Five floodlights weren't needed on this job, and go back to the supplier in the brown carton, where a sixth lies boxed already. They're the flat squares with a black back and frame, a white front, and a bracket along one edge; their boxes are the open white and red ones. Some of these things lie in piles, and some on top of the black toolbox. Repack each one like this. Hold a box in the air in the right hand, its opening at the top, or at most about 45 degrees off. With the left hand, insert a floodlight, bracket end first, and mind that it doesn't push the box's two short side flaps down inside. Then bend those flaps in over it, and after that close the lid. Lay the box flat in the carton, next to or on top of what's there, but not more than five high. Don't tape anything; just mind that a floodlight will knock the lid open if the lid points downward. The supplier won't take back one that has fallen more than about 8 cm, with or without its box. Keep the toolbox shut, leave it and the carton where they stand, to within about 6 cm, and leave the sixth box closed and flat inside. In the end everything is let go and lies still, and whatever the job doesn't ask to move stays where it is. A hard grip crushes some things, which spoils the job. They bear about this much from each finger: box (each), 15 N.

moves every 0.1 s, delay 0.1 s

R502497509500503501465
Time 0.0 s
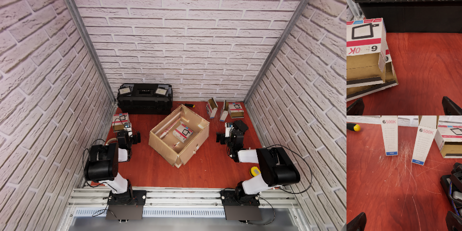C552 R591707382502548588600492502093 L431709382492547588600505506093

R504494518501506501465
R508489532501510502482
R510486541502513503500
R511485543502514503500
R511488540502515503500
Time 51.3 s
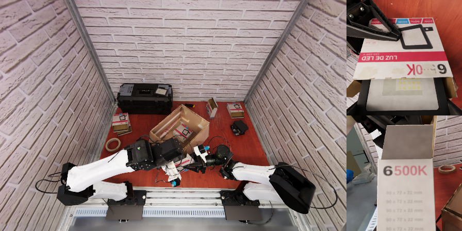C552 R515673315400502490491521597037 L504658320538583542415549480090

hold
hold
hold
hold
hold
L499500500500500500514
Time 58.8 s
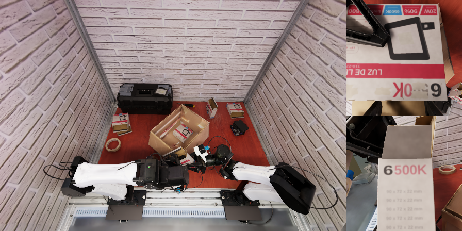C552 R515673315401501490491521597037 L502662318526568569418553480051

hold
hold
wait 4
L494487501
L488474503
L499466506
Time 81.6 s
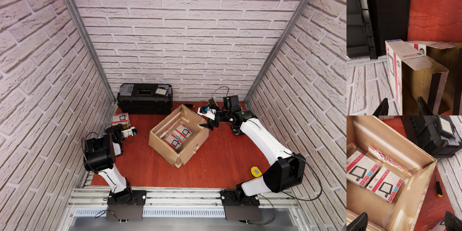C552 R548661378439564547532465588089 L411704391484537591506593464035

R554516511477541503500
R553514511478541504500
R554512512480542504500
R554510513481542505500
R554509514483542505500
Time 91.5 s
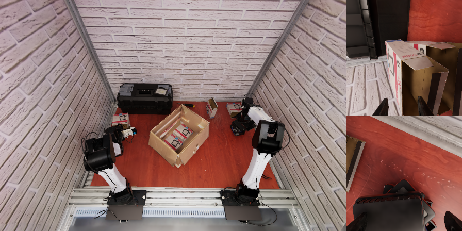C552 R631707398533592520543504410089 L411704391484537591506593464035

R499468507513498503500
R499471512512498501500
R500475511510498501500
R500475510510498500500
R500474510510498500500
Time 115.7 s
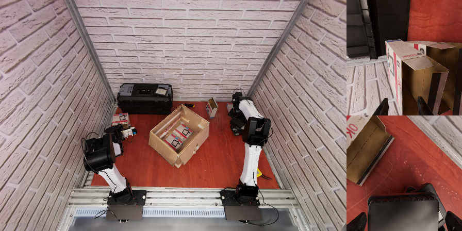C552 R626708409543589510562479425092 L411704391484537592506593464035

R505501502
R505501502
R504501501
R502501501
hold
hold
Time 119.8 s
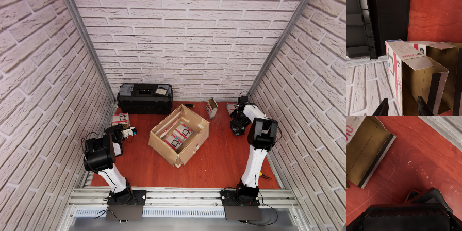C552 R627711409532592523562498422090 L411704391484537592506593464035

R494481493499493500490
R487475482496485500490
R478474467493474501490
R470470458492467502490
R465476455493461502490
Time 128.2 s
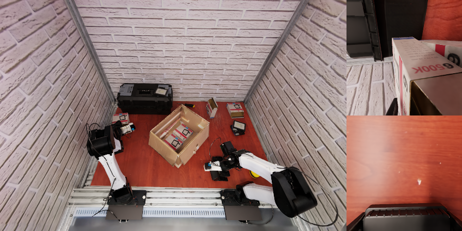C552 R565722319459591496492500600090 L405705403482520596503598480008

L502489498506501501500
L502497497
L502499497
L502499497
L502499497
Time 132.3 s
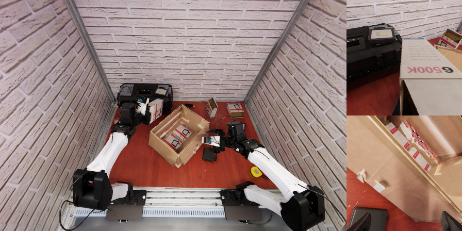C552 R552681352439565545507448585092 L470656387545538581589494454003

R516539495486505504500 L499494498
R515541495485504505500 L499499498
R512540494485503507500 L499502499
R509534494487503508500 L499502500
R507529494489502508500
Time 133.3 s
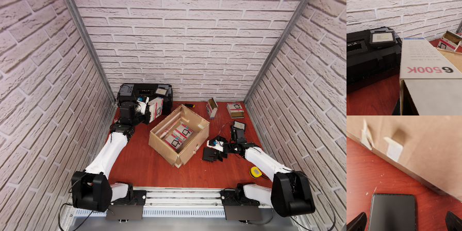C552 R562703349438571533521475594092 L470655387544538581589495454003

R502513495496500504500
R502512495496500504500
R501512495496500504500
R501512495496500503500
R500510495497500503500
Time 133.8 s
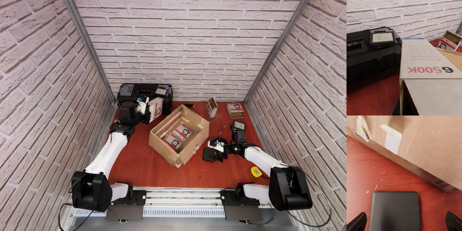C552 R563706349436570531524479595092 L470655387544538581589495454003

R500507495497500502500
R499505496498499502500
R499505496498499502500
R499505496498499502500
R499505496
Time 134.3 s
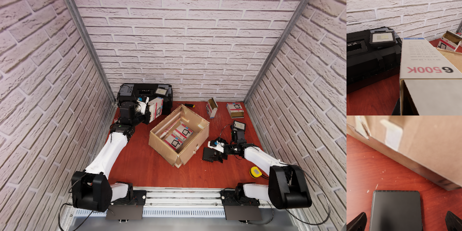C552 R563707349436570531524480595092 L470655387544538581589495454003

R499504496
R499503497
hold
hold
hold
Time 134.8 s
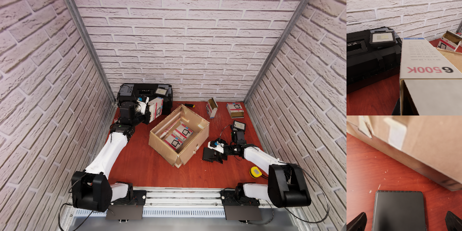C552 R563708348435570530523481595092 L470655387544538581589495454003

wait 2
R501505499
R502510498499500500500
R502514497
R501514499
R500508501
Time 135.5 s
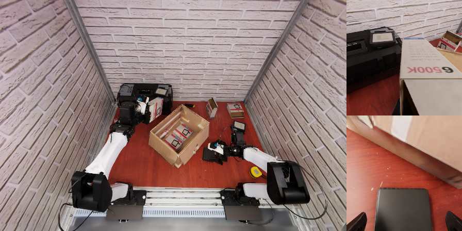C552 R564712346435570528524484596092 L470654387544538581589495454003

R500506502501500500500
R501506502
R501508501
R501509500
R500507501
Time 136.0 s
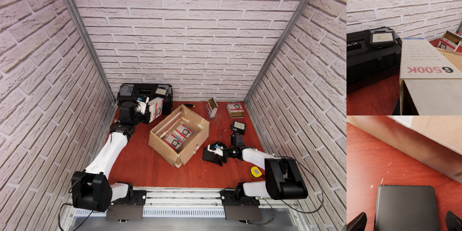C552 R564716346435571528524484596092 L470654387544538581589495454003

R501507501501500500500
R501505501
R500503501
hold
hold
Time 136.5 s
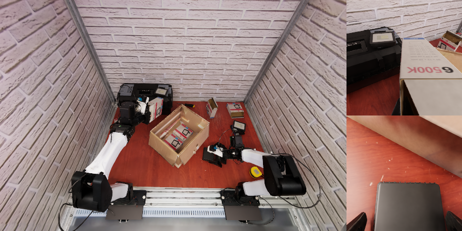C552 R564718346435570528524484596092 L470654387544538581589495454003

hold
R500500503
R501500505
R501500508
R502497511
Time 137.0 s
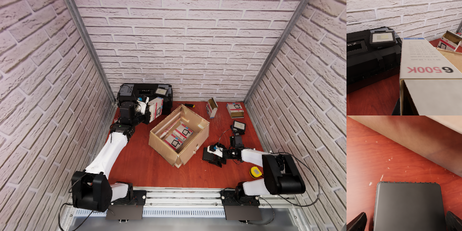C552 R564719345435571527524485596092 L470655387544538581589495454003

R502495511
R502495509
R501495507
R500496506
R500496506
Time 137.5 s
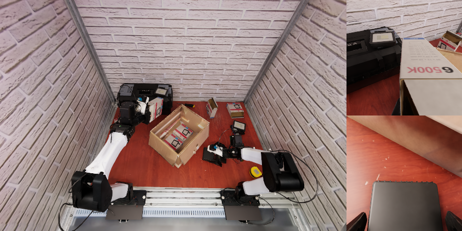C552 R565719347435571528524485596092 L470654387544538581589495454003

R500496506
R500496505
R500497503
hold
hold
R500502500497500500500
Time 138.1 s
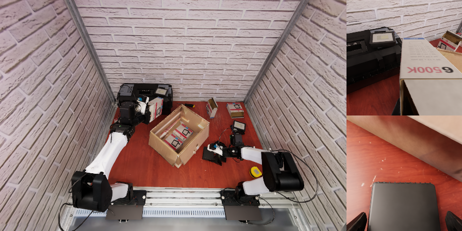C552 R565718348435570528524484596092 L470654387544538581589495454003

R500504501494500501500
R500506501492500501500
R501507500491500502500
R501508498490500502500
R501510497490500502500
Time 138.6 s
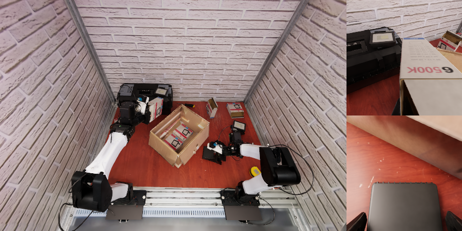C552 R565720350433571522524492597092 L470654387544538581589495454003

R500510496490500502500
R500507495493500501500
R500504495495500501500
R500502495
R500502496
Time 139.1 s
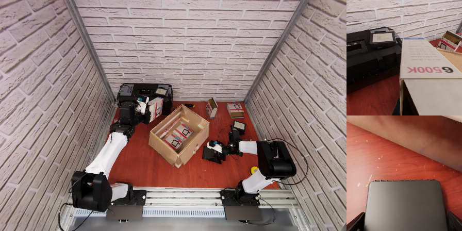C552 R565722350433572518524499597092 L470654387544538581589495454003

R500502496
R500502496
R499501497
R499501497
R499501498
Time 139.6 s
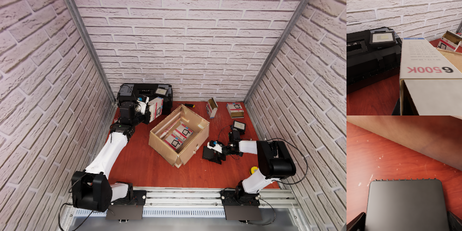C552 R565722349432572517524500597092 L470654387544538581589495454003

hold
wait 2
R500500499500500500460
R500500499500500500460
R500500499500500500460
R500500499500500500460
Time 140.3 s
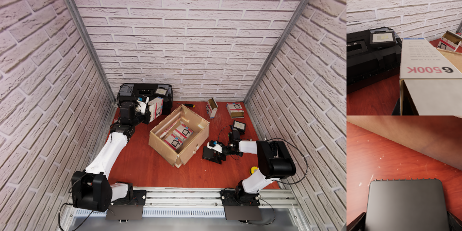C552 R565722349432572517524500597090 L470654387544538581589495454003

R500500499500500500460
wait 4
R500496499
R500491499
R499482487500496500490
R497474476500491499490
R496476466502487499490
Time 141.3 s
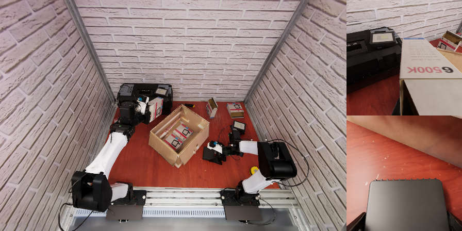C552 R565719346432572514522502598090 L470654387544538581589495454003

R495484458501483499490
R494492451500482500490
R495496459499485500490
R495495459499484501490
R494494462501484502490
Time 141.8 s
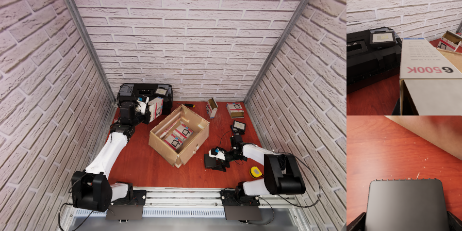C552 R564715332432573503505501600090 L470654387544538581589495454003

R494494461501484502490
R494494463500486502490
R495494475500490502490
R496500481500493502490
R497504484499494502490
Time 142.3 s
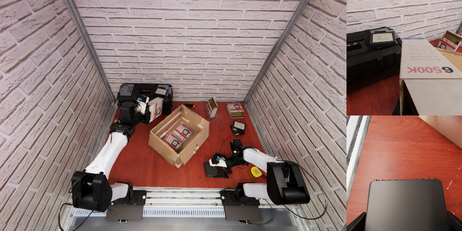C552 R563715321432573493490500599090 L470654387544538581589495454003

R497506486499495502490
R497504490500495502490
R497504492501496502490
R497505495501497502490
R497506497501497502490
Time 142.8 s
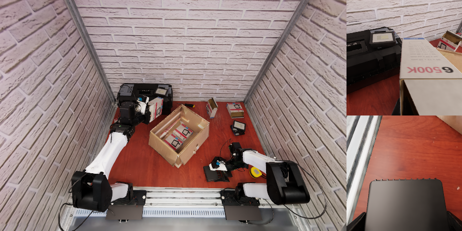C552 R563718316432572489486502599090 L470654387544538581589495454003

R497507500501498502490
R497505501501498502490
R497502501
R497499501
R497498500
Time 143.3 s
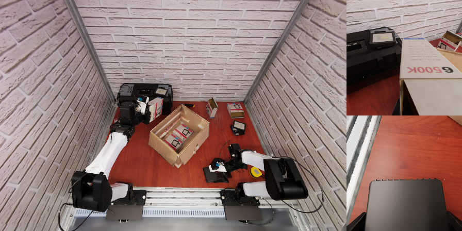C552 R563720316432572489485501599090 L470654387544538581589495454003

R497498499
R497498499
R498498499
R498498499
hold
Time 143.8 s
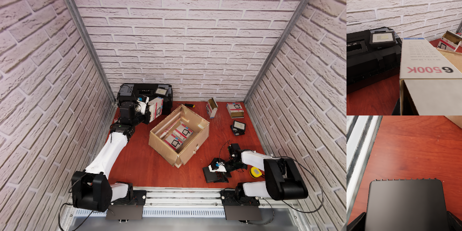C552 R562720316431572488484500599090 L470654387544538581589495454003

R499502499
R500505500
R500508500
R501509501
R501509501
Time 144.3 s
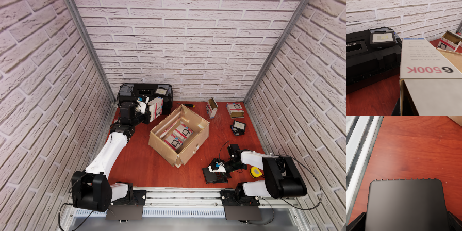C552 R562721315431571487483502599090 L470654387544538581589495454003

R500508502
R500500500500500500490
R500500500500500500490
hold
hold
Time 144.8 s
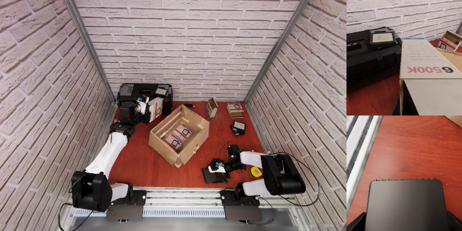C552 R561722316429570488483500599090 L470654387544538581589495454003

R501500500500500499514
hold
hold
hold
hold
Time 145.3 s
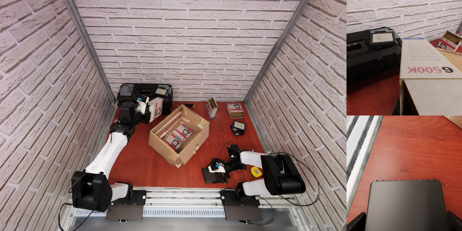C552 R561722316429569488483500599092 L470654387544538581589495454003

hold
hold
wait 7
R501495500
R500488500
R500483501
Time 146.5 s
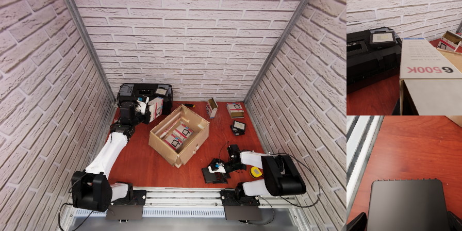C552 R561720316430570488483499599092 L470654387544538581589495454003

R500481500
R500479498
R500476497497501500500
R500473497497501500500 L507494497497500496500
R500473496496501500500 L514487495493500492500
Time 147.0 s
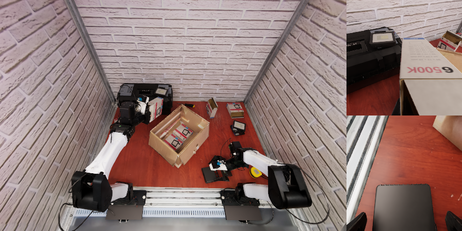C552 R561712317430570490483496598092 L470654387544538581589495454003

R500481506500503500479 L528477490485500484500
R499489517505505499479 L539474486477499478500
R496488541516509500489 L544483482469497475500
R494482564526513501500 L545495480463496475500
R491466577533515505500 L543507479459494476500
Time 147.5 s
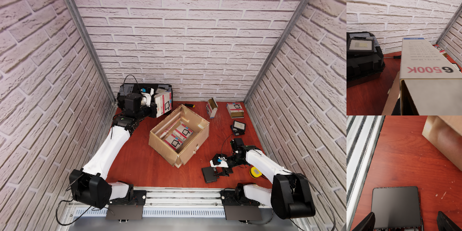C552 R560706324430571501488487598072 L487639384556538573582466455003

R490452580536516508500 L541512479457493476500
R488440575537516512500 L541513478457493477500
R487431571538515515500 L541510478458492478500
R487425566538515518500 L543508477458492479500
R487422562539514520500 L544506477457491481500
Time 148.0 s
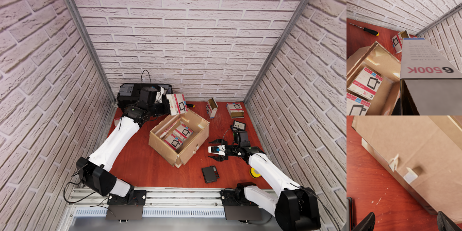C552 R556688347426554539508449585072 L506638377567549555567428482003

R487418554539512522500 L544506477456491484500
R489417546539511524500 L544506478455490486500
R491410529539508526500 L536509479459490490500
R493405514539506529500 L528512480464491494500
R496411501535503527500 L513514485474493498500
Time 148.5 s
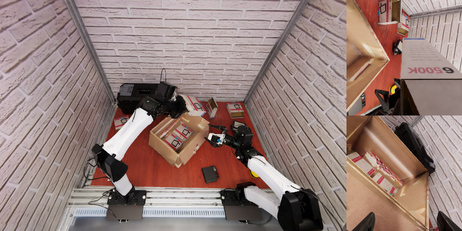C552 R550665361422514561532425558072 L525635372574556538552417521003

R500418492532501524500 L502513489482495500500
R503438492524501517500 L496512492488496502500
R504457494517501512500 L496510494492498502500
R504473496511502507500 L497508496495499502500
R503483498508502505500 L497508497496499502500
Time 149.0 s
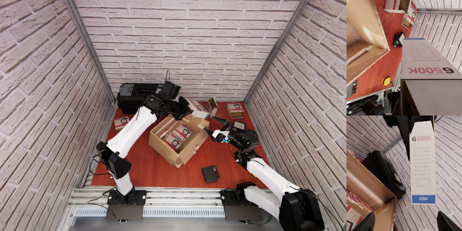C552 R549647360422487561546421541072 L526637370574559534549420533003

R503487499506502504500 L498507497496499502500
R504488499506502504500 L498506498497500502500
R503489500505502503500 L499504499
R503491500505502502500 L500502500
R502494500504501501500
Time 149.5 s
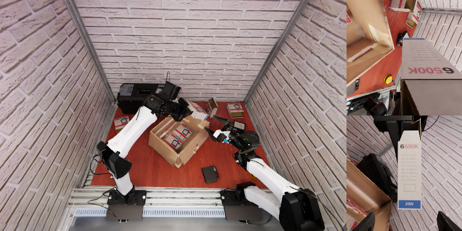C552 R549645360423482561548421538072 L526639369572562532551422537003

R501497500
hold
R500502501
R500503501
R500503501
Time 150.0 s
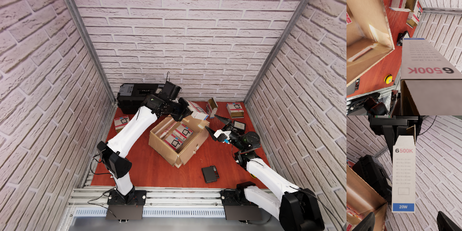C552 R550643360423480561549420535072 L526639369572562532550422537003

R500502500
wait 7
R492502508500498501500
R484501516500496503500
R477496521501496504500
R474484520504498504500
R477470516508500504500
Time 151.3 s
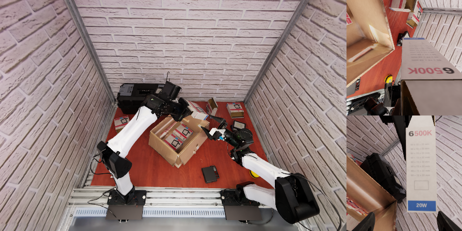C552 R544650367422485561548424543072 L525639370571562533551422537003

R478467512509500504500 L504499497
R478469509509498503500 L507501493499503499500
R481472502510497502500 L510503488498505499500
R480472499510495502500 L512504485497506499500
R479471497510494502500 L513505483496507498500
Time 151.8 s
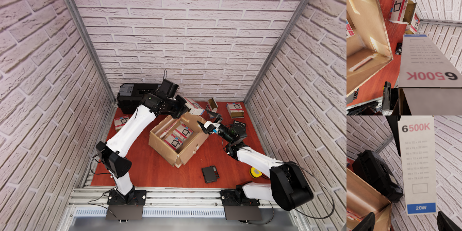C552 R541649373426484565552425541072 L522637374568561540549421537003

R478471496510494501500 L513505482496508498500
R477470494511493501500 L514505481495508498500
R476470493511492501500 L514506480495509498500
R474470493511491501500 L515506479495509498500
R474470491512491501500 L516506478494509498500
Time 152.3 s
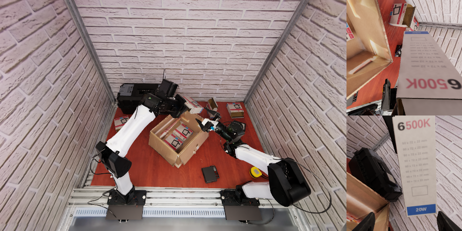C552 R539648377428485567553426541072 L521637375568561542549421536003

R475470488512490501476 L516506477494510498500
R477470485512490501476 L517507476494510498500
R476470483513489500487 L518506477494510497500
R481474485511490500500 L516505479495509497500
R485475487511492501500 L516505479495510497500
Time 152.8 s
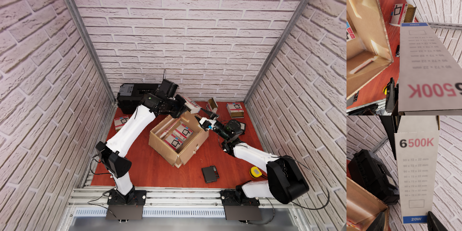C552 R537647377427484566552425540049 L521637375567561541549421537003

R485475488510492501500 L516505479494510497500
R486475488510492501500 L516505478494510497500
R488478490509493501500 L516506478494510497500
R491482491507495501500 L516507477494510498500
R492486492506495501500 L516508476493510498500
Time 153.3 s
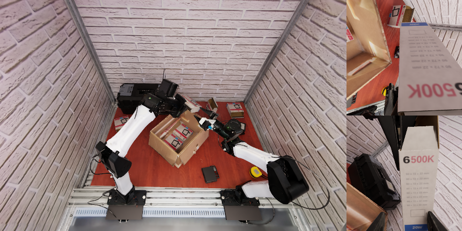C552 R535644376424481563551423539049 L522636375567560543548420536003

R493488494505496501500 L515509476493510498500
R494489494505496501500 L515509476493510498500
R494490495504497501500 L514509476493510499500
R495491496503497501500 L514509476493510499500
R495492497503498501500 L514509476493510499500
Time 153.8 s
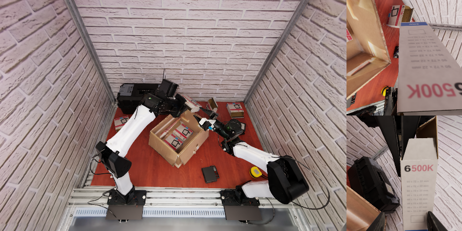C552 R534643375423480561551422538049 L522636376568560543548420536003

R496492497503498501500 L514509476493510499500
R496492497503498501500 L514509476493510499500
R501494494502498500500 L514509476493510499500
R507496490 L514509476493510499500
R512498487 L514509476493510499500
R518502485 L513509476493510499500
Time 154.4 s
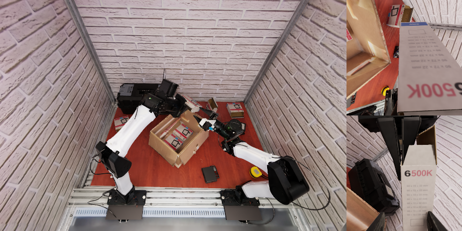C552 R534641372421478558549422537049 L523636375569560542548420535003

R520507487500501501531 L511509479493509499500
R520509491499502501531 L507509483493507500500
R520507497498504501517 L502510487494504501500
R519503502498506502500 L500511490495503502500
R519505504496507502500 L498509494496501502500
